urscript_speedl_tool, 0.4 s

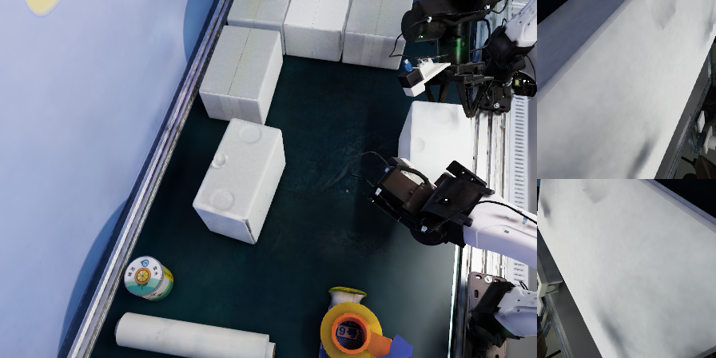R 312 733 501, 6 69 -73, -31 70 64, 97. L 269 741 317, 44 67 60, 53 -73 43, 97. Camera 896, -9 90 43, 100 10 0

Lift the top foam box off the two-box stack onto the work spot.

speedl(in_tool([-0.032, 0.059, -0.032, -0.21, -0.01, 0.28]), a=5) # right
rq_move(0) # right
speedl(in_tool([-0.045, -0.049, -0.031, 0.20, -0.01, -0.23]), a=5) # left
rq_move(2) # left
